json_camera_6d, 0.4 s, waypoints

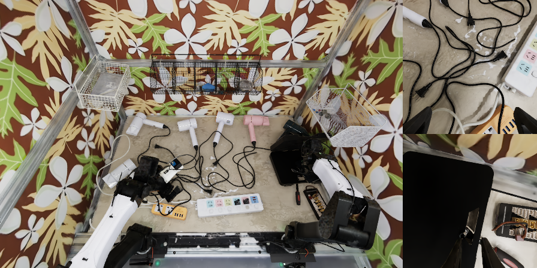R 505 189 857, 43 40 81, 29 78 -55, 25. L -117 205 771, 48 17 86, 65 59 -48, 95. Camera 887, 0 -62 -78
{"right": {"position": [0.505, 0.189, 0.857], "rotation": [0.856, -0.470, -0.215, 0.294, 0.785, -0.546], "gripper": 0.025}, "left": {"position": [-0.117, 0.205, 0.771], "rotation": [0.592, -0.788, -0.170, 0.648, 0.590, -0.482], "gripper": 0.095}}

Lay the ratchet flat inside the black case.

{"right": {"position": [0.524, 0.208, 0.872], "rotation": [0.871, -0.359, -0.335, 0.123, 0.820, -0.559], "gripper": 0.024}, "left": {"position": [-0.117, 0.205, 0.771], "rotation": [0.593, -0.787, -0.171, 0.646, 0.591, -0.483], "gripper": 0.096}}
